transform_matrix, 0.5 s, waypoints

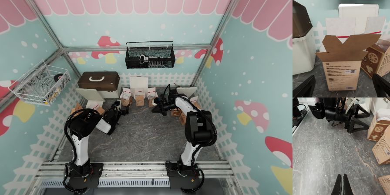R 348 -131 143, -2 86 -51, 100 1 -2, 2. L 456 118 87, 96 -28 -5, -28 -96 -1, 93. Camera -55 -76 795, 63 0 -77, 0 -100 0
right matrix: 0.011 1.000 -0.019 0.348 0.509 0.010 0.861 -0.131 0.861 -0.019 -0.508 0.143; gripper: 0.002
left matrix: 0.045 -0.276 0.960 0.456 -0.022 -0.961 -0.275 0.118 0.999 -0.009 -0.049 0.087; gripper: 0.093

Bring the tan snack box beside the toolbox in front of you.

right matrix: 0.010 1.000 -0.020 0.348 0.510 0.012 0.860 -0.131 0.860 -0.019 -0.510 0.144
left matrix: 0.060 -0.281 0.958 0.503 -0.022 -0.960 -0.281 0.109 0.998 -0.004 -0.064 0.069
